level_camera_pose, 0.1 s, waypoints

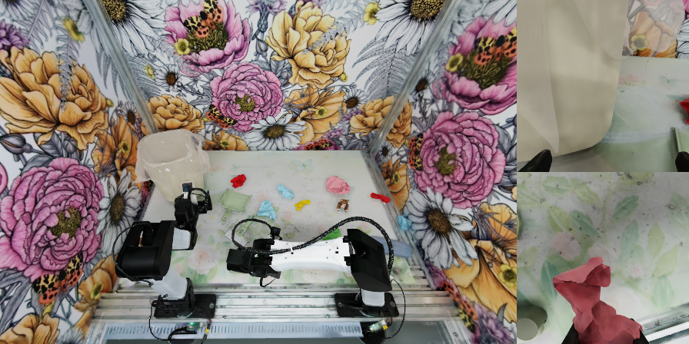R 33 791 252, 13 93 36, 95 -1 -32, 33. L -266 766 522, -6 27 96, 100 -2 7, 94. Camera 880, 0 77 64, 100 1 0
R508698313513593536595499468033 L434692380494527596600498507094

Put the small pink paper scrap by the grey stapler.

R505708312513591538595501468000
